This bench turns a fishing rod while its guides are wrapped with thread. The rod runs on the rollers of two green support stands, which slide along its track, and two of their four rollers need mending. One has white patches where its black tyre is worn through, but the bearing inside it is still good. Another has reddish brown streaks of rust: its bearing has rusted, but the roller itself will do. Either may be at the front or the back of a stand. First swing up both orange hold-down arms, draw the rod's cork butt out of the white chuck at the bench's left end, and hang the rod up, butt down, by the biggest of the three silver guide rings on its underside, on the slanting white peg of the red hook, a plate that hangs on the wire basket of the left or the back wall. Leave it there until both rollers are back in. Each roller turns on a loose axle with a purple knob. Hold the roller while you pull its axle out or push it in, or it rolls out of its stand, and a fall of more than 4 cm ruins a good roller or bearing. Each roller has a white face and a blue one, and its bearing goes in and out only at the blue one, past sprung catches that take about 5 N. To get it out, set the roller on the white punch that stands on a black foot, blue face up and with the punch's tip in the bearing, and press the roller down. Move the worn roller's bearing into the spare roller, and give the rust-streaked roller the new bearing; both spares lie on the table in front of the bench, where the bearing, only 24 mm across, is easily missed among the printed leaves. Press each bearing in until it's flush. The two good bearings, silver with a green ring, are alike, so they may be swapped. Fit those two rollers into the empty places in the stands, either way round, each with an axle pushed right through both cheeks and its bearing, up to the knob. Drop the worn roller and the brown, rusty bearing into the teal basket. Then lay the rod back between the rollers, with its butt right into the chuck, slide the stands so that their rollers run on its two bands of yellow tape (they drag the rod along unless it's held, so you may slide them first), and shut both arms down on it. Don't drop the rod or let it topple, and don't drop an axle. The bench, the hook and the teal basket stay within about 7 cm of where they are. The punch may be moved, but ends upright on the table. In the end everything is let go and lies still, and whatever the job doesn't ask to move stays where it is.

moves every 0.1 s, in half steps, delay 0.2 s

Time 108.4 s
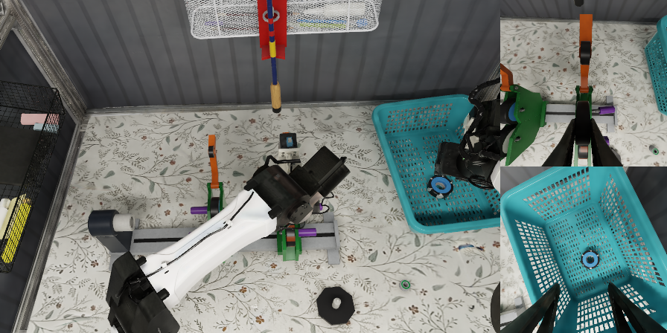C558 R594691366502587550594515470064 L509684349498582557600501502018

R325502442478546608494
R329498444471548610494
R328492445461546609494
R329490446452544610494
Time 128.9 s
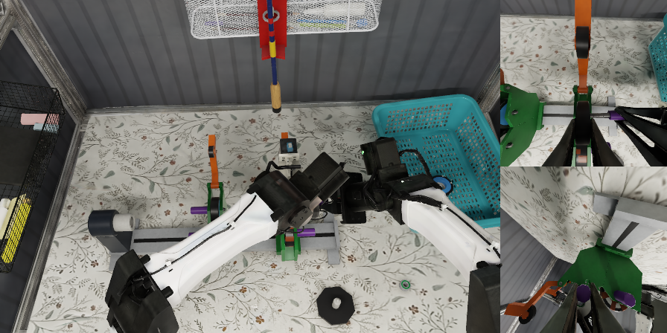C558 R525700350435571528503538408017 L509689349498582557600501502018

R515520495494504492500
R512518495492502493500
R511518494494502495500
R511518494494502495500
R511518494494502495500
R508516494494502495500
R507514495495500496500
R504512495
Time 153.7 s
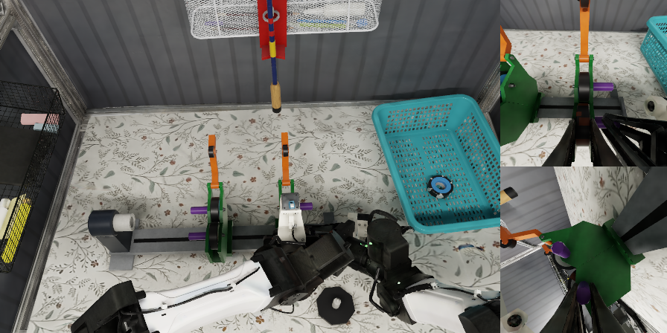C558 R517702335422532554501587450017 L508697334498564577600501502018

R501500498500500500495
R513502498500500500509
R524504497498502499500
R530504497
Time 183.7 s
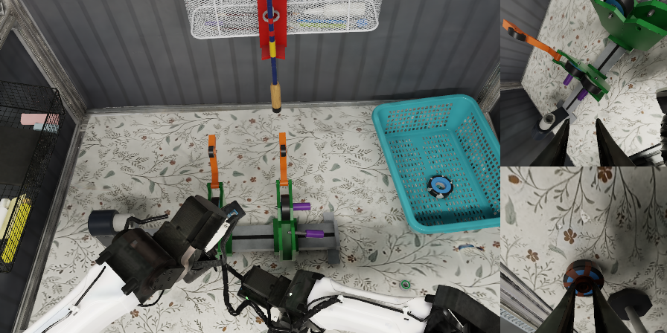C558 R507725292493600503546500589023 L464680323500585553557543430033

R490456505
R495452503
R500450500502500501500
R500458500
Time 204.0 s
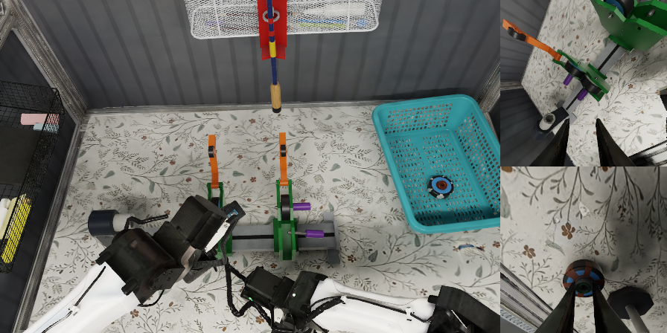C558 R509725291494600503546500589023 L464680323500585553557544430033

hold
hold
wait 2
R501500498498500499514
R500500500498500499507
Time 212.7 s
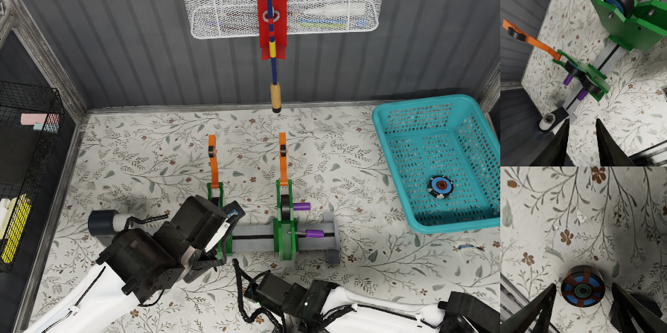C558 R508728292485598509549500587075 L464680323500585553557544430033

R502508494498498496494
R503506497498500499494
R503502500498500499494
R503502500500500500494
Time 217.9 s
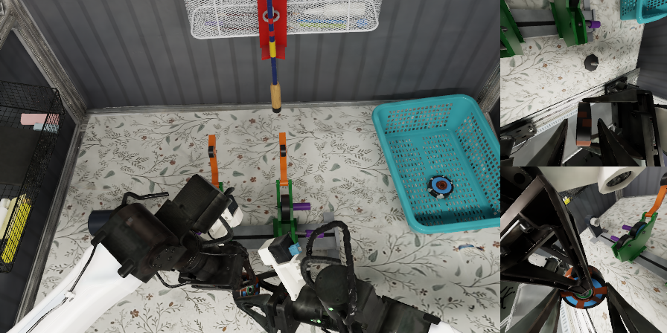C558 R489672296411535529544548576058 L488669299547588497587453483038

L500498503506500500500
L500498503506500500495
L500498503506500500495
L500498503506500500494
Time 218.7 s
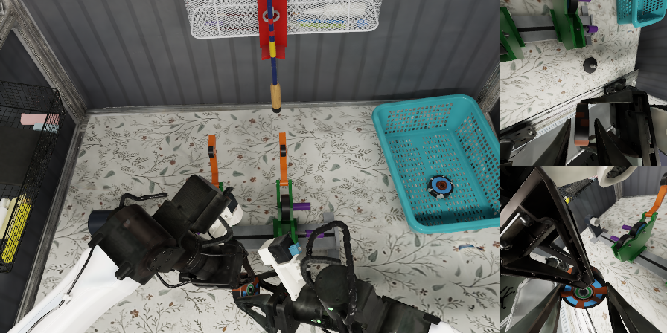C558 R489672296411536529544548576058 L488668300548587500586452482028

L500504500499500502494
L500504500499500502494
L500504500499500502494
L501502498499500502494
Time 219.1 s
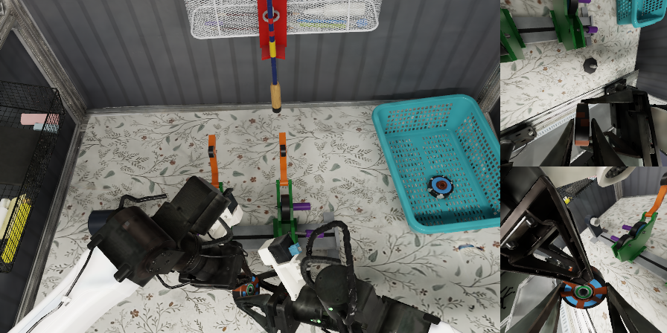C558 R489672296411535530544548576058 L488669300548588501586453481019

L501502498497500500494
L501502498497500500495
L501502498497500500507
hold
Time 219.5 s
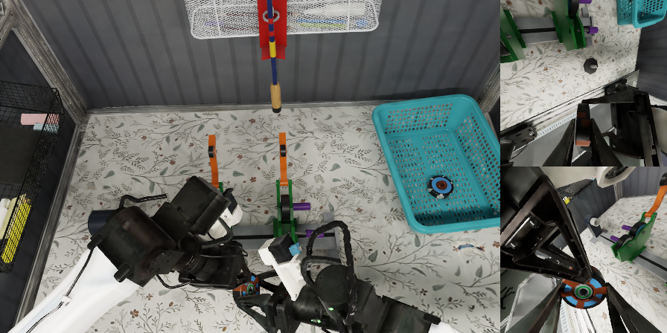C558 R489672296411536530544548576058 L488669300548588501586453481018

hold
hold
hold
R499500502499500502515
R499500502500500500515
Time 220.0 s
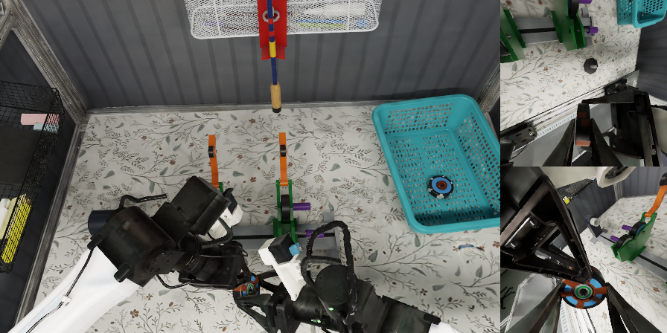C558 R489672296411536530544548576058 L488669300548588501586453481018

R500502500500500500509
R501508498 L500494497
R501512498 L500494497
R501512498 L500494497
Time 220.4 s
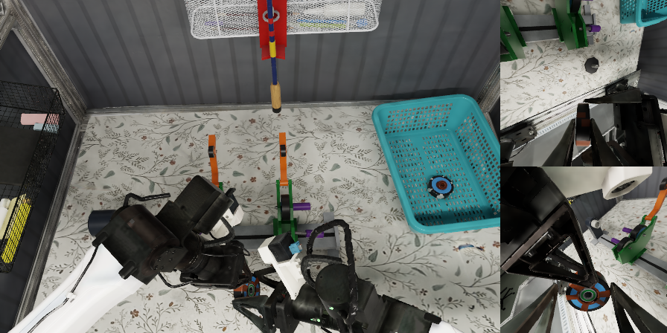C558 R488671296411534530544548576072 L488670300547588500587454482018

R530504489 L498494499
R561498482497502497500 L498494499
R591526505469518508495 L512494529519494503500
R603566534443532514495 L524494558535490509500
R596618563412544522494 L544498602556478517500
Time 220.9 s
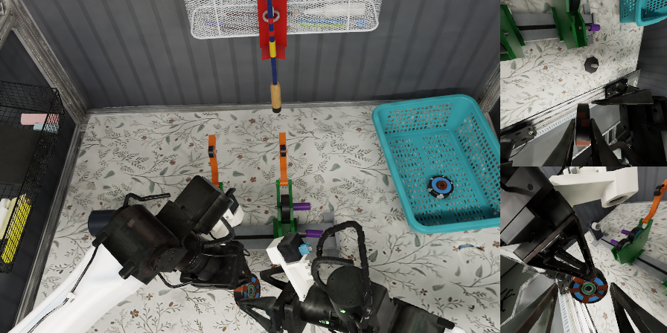C558 R498666297411528535545552572069 L488670300546589501587455482018

R581636571399548531494 L558502641574466525500
R570616569398548544494 L568518660584454531500
R563588571404548555494 L568526665590446534500
R559566570409548561494 L558540649590444536500
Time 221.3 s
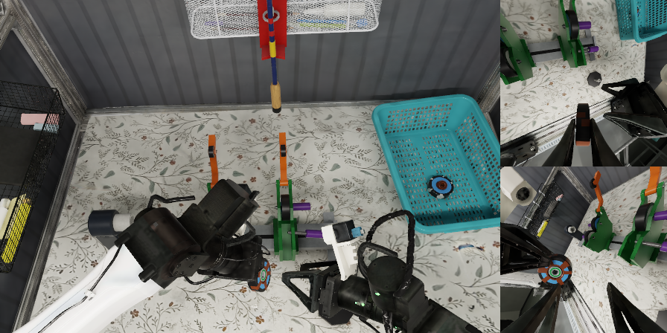C558 R514687311419537546552582525061 L498674313533590529594473479018

R556558567414546565494 L549546633590444536500
R548550563421540563494 L533530606580452527500
R544546559428536562494 L520512584571460519500
R530530548443528553494 L501490562553470509500
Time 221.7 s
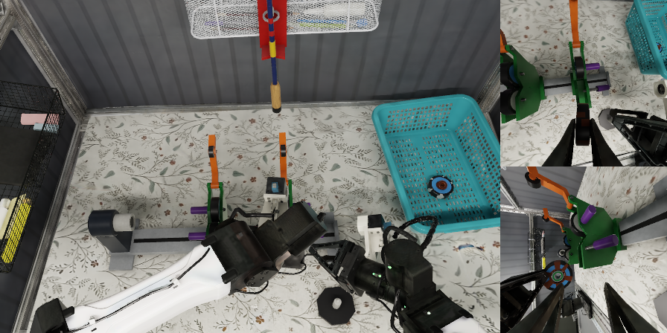C558 R524697323424537553531593479053 L507685326510580559599495489018

R521518534455520546494 L495480546539478504500
R508504515472510532494 L490482533527484502500
R500500503483502520494 L490490523520486504500
R497498497491498511500 L491494519516490506500
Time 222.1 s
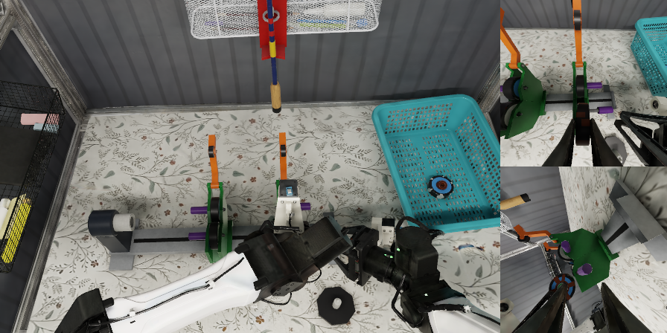C558 R529702330425534556505588454045 L508684331503570572600499497018

R497504495492498506500 L491496516513490506500
R498506496493498505500 L492498515512492505500
R500506497495498503500 L494498510509494505500
R500508497 L496498507506496502500
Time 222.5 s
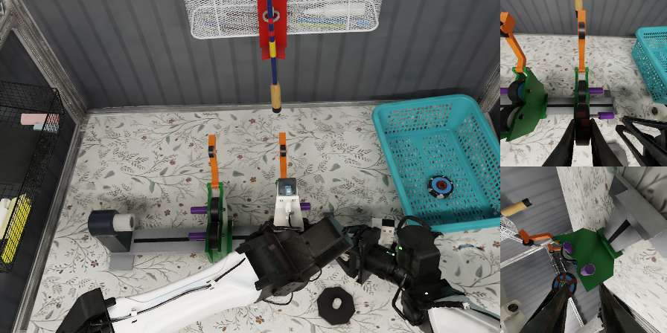C558 R529701330423532555501587452041 L508684333500566575600500501018

R500506497 L497498503
R498504499
hold
hold
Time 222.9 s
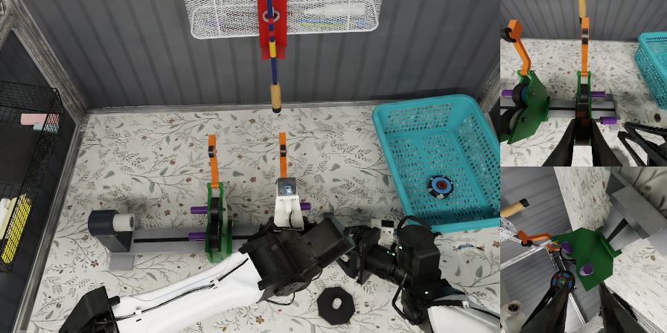C558 R529702330422532554501587450041 L507683334498564577600501502018

hold
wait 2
R491498511 L501512496497502503500
R480496520 L502522491
R475496526 L502514494
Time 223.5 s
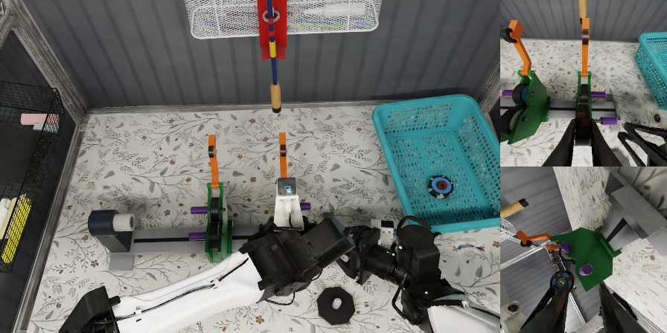C558 R529702330422532554501586450041 L507684334498564577600501502018

R474494527 L503504497500500500500
R476500524503502500507 L502496501
R477502523503504500507 L502494501
R479504521503504500506 L502494501
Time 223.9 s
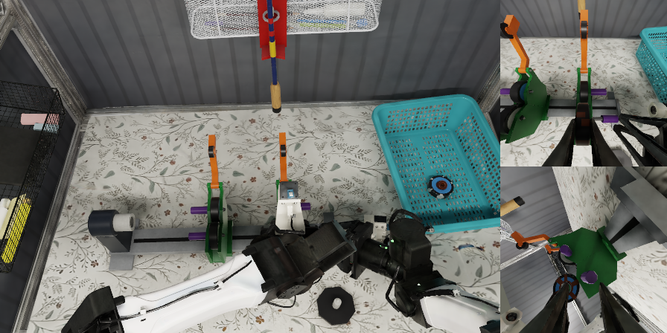C558 R525702333421533552502586449044 L507686333497565576600502502018

R479500521 L502494501
R487498515 L502494501
R495496509 L502494501
R499496504 L502494501
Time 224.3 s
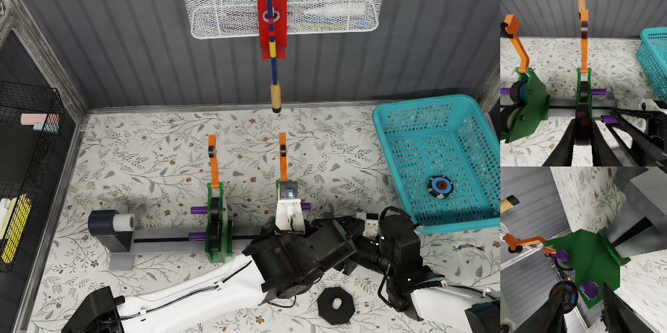C558 R522704336421533552502586449049 L507686333497565576600502502018

L502494501
L502494501
L502494501
R500502500501502498495 L502494501
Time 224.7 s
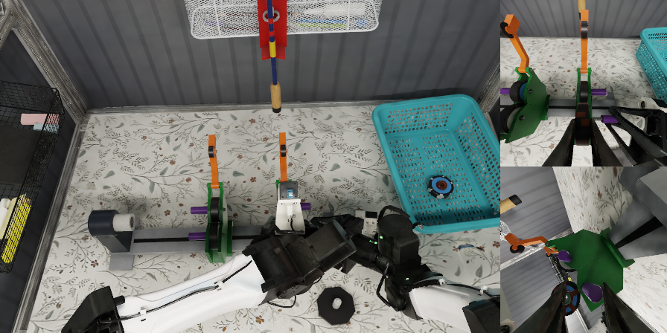C558 R522703336421532553501586450049 L507686333497565576600502502018

R500502500501502498495 L502494501
R498502499501502498495 L502494501
R500504497498500499495 L502494501
R500504497498500499495 L502494501
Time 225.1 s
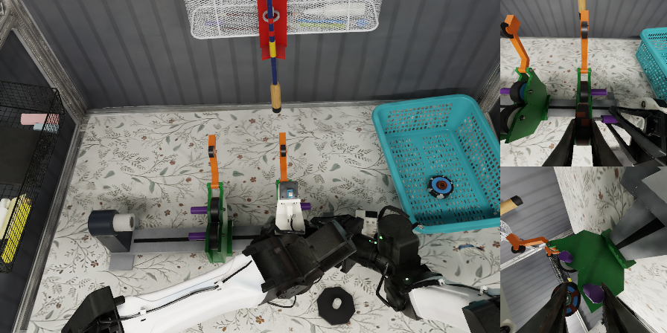C558 R521703336422532554501587450044 L507686333497565576600502502018

R501504498498500499495 L500496500
R501504498498500499495
R501502498500500500495
R501504498498500499495
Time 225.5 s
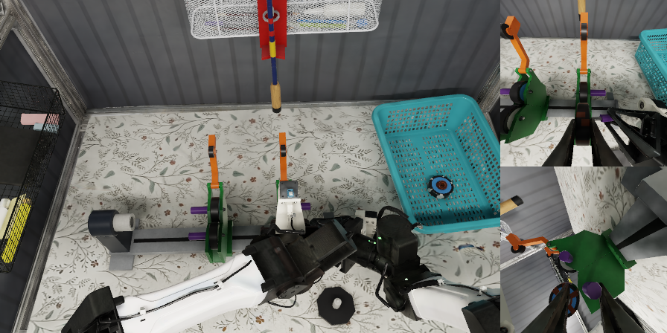C558 R521703336422532554501587451036 L508685333498564577600502502018

R501502498498500499495
R501502498500500500495
R501502498500500500495
R501502498500500500495
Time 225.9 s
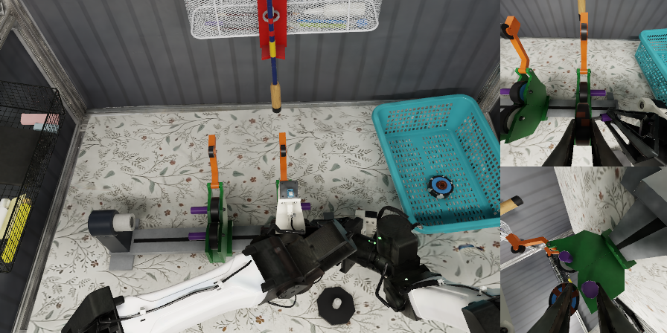C558 R521703336422532554501587450030 L508685333498564577600502502018

R501502498500500500495
R501500498500500500495
R500500500500500500495
R500500500500500500495
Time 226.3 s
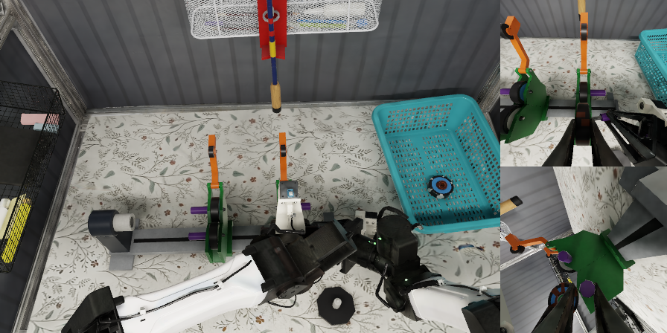C558 R521704336422532554501587450022 L508685333498564577600502502018

R500498500500500500495
R500498500500500500495
R500498500500500500495
R500498500500500500495
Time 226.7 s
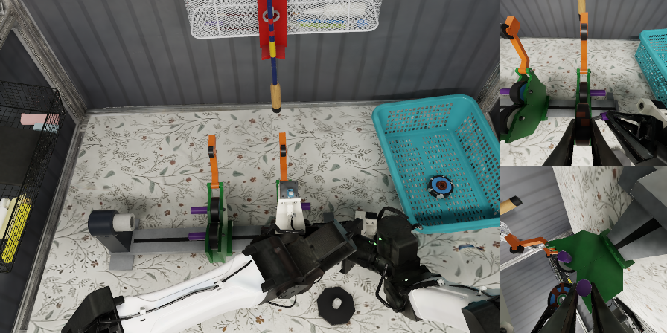C558 R521704336422532554501587450017 L508685333498564577600502502018

R500498500500500500495
R500498500500500500495
R508498494500500500508 L497508500
R516496488 L496516499499500502500
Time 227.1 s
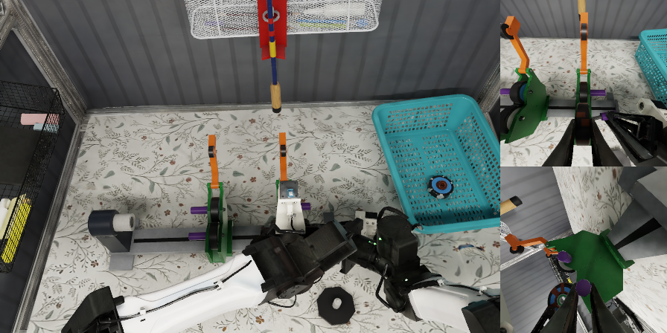C558 R521704336422532554501587450017 L508685333498564577600502502018

R516494488 L497516500
R512496492 L500510500500500500500
R505496494 L502506501
R502496494 L500506500
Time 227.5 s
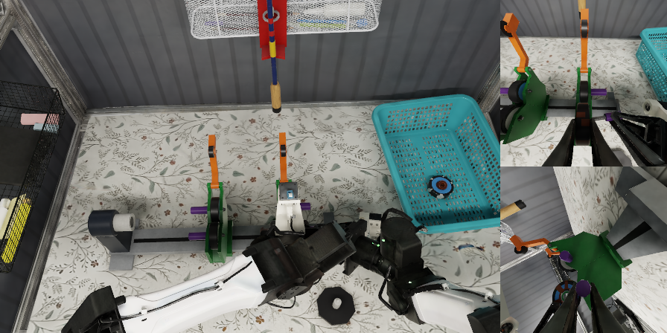C558 R524703336424533556501587450017 L508686333498564577600501502018

R501496496 L498508499
R500496494 L497508500
R498496496 L496508499
R498496496 L497506500
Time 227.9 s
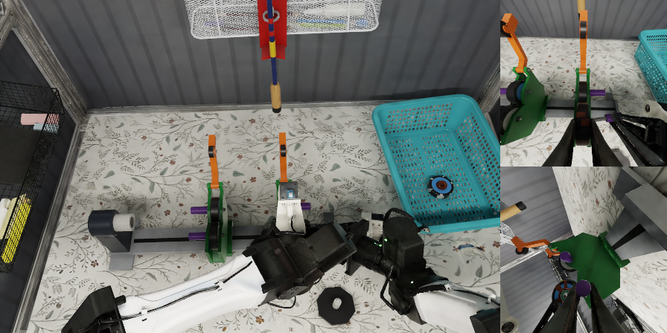C558 R524703335424533556501586450017 L508686334498564577600501502018

R498496496
R498496496
R498496496
R495496496
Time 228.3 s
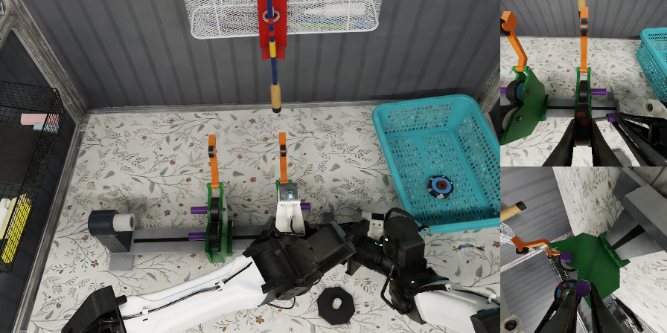C558 R525703335424533555501587450017 L508687333498564577600501502018

R495496496
R495498496
R495498496
R495498496
R497498497
hold
R493498496
R488496492
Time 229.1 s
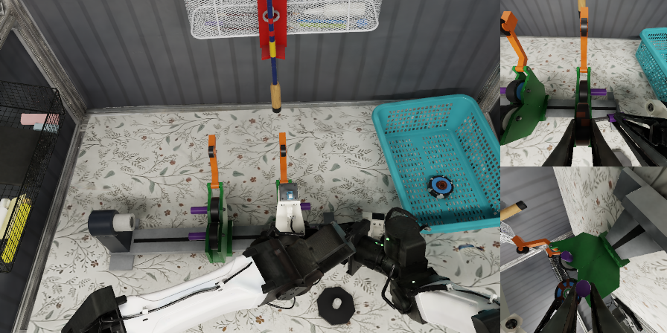C558 R525703335423533555501587450017 L508687333498564577600501502018

R489498488
R492498485
R492496485
R491494489
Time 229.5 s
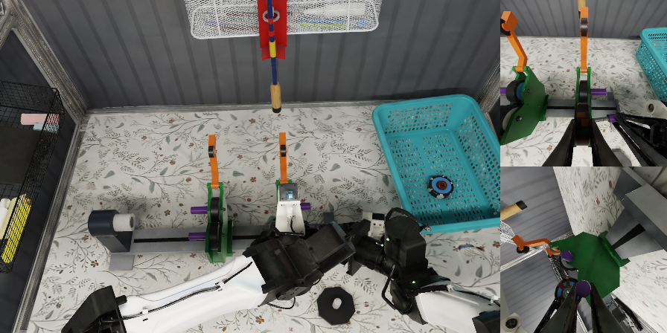C558 R525703335423533555501587450017 L508687333498564577600501502018

R489496491
R490498494
R491498495
R493500496
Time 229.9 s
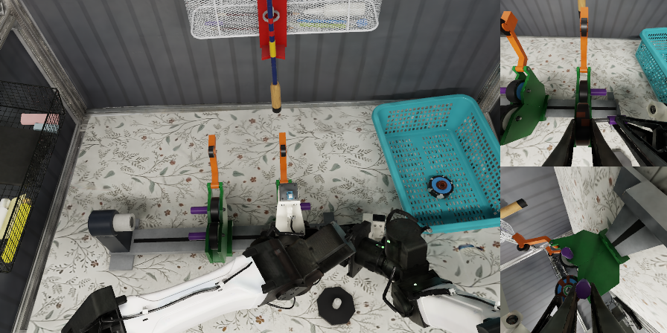C558 R524702334423533555501587450017 L508687333498564577600501502018

R493500496
R494500498
hold
R503502503
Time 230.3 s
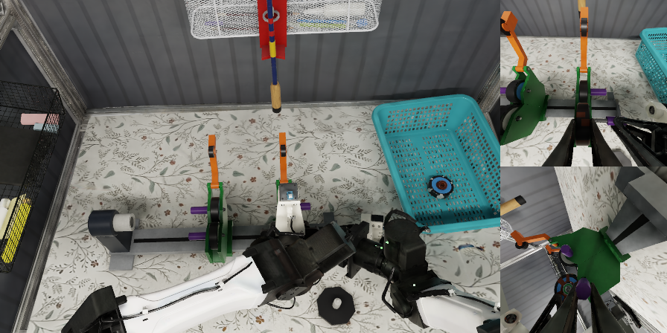C558 R523702333422532554502587450016 L508687333498564577600501502018

R503502503
R503502503
R503502503
R503502503
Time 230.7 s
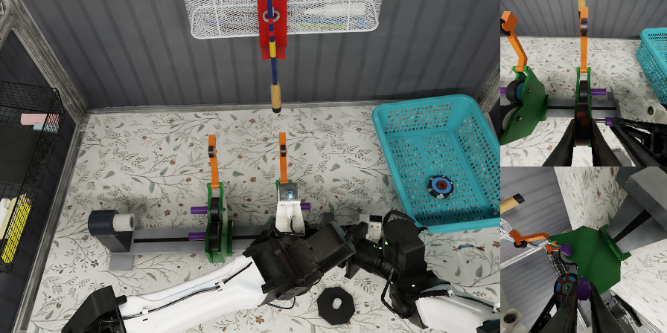C558 R523702333422532554501587450016 L508687333498564577600501502018

R503502503
R503502503
R503502503
R507502504500502500506
R512502508
R512502508
R509502505
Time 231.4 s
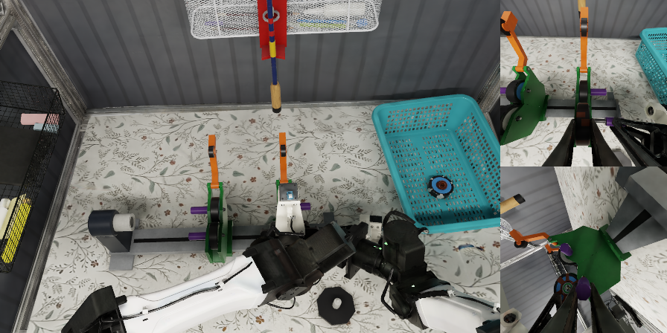C558 R523702333422532554501587450016 L508687333498564577600501502018

R507502504
R507502504
R507502504
R507502504
R506502505
R505502504
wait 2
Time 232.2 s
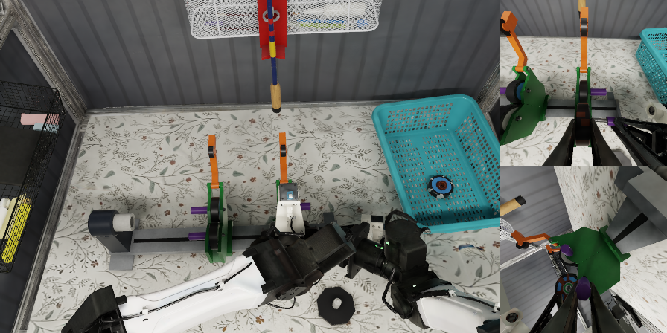C558 R524702333422532554501587450016 L508687333498564577600501502018

hold
hold
L498514499499500502500
L496528499
